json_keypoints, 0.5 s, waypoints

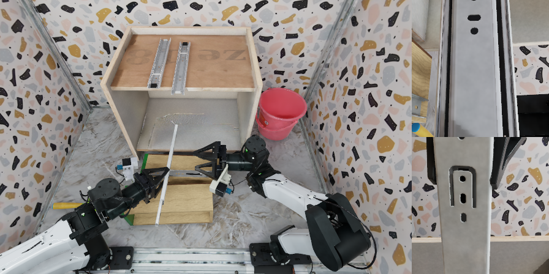R 228 -31 257, 6 100 -2, 2 2 100, 80. L 191 75 245, 66 -74 -14, 1 -18 98, 39. Camera -160 -49 878, 62 -1 -79, -2 -100 0
{"right": {"points": [220.9, -150.3, 259.5, 227.0, -31.4, 207.3, 229.5, -29.8, 307.6]}, "left": {"points": [112.0, 164.1, 262.1, 191.5, 70.2, 274.3, 190.7, 80.7, 215.8]}}

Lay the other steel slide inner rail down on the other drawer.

{"right": {"points": [222.0, -130.3, 250.2, 230.2, -10.7, 199.7, 230.4, -10.5, 300.1]}, "left": {"points": [124.3, 151.2, 250.4, 198.1, 56.3, 258.2, 198.0, 56.7, 238.2]}}
